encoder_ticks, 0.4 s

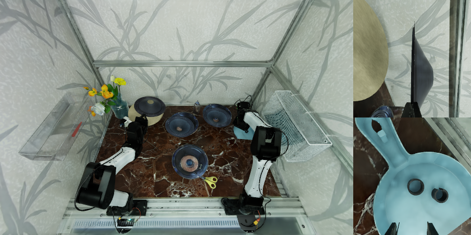R joints -7 124 97 -43 18 29, 481 -414 62, 28 -35 -89, -65 -76 9, 34. L joints -11 83 40 37 -11 -81, 441 240 232, 99 -3 -11, 10 -19 98, 2. Camera -116 47 890, 64 0 -77, 0 -100 0
1974,3458,3154,1555,2256,2377,34,1926,2988,2507,2465,1919,1131,2

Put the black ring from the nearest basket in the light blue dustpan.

1974,3458,3154,1555,2256,2377,33,2049,3203,2559,2651,2078,1034,0
